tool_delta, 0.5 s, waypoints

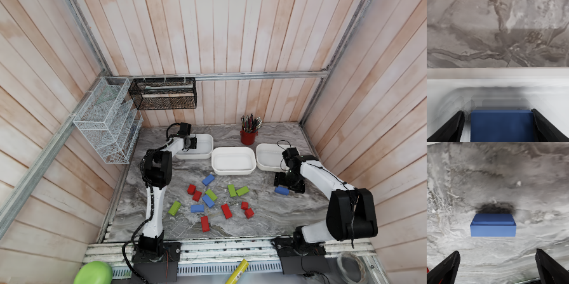R 335 824 373, 3 100 4, 95 -2 -32, 88. L -178 874 697, -1 83 56, 100 1 0, 74. Camera 897, -2 78 63, 100 2 0

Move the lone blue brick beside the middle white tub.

R506494540501502501499 L499500500500500500501
